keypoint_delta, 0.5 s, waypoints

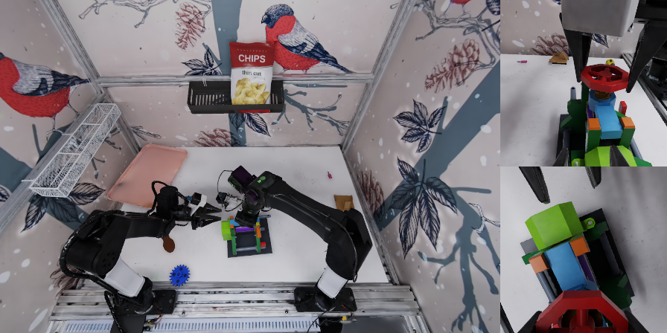R -27 715 363, -25 96 10, 30 -2 95, 54. L -127 732 383, 99 12 1, 2 -3 -100, 31. Camera 881, -1 77 64, 100 1 0

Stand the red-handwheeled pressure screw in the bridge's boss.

R501512499510498541486500462 L500500500500500505500500496
